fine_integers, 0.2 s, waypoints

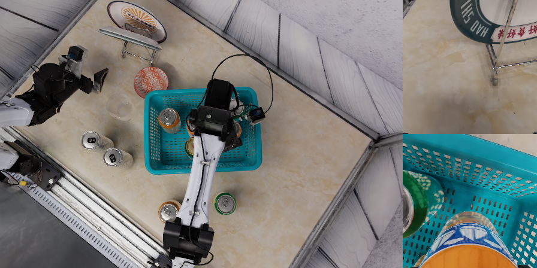R 451 -157 146, 25 -21 -95, -59 -81 2, 66. L 382 336 85, 87 13 -48, 11 -99 -6, 88. Camera 277 -188 960, 15 11 -98, 59 -81 0
45121,-15747,14637,28411,-9123,4630,6572,38219,33576,8452,-26139,-1026,-15349,8820

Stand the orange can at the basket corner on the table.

43296,-19062,20294,28793,-8377,5339,5020,38224,33578,8467,-26133,-1016,-15355,8820
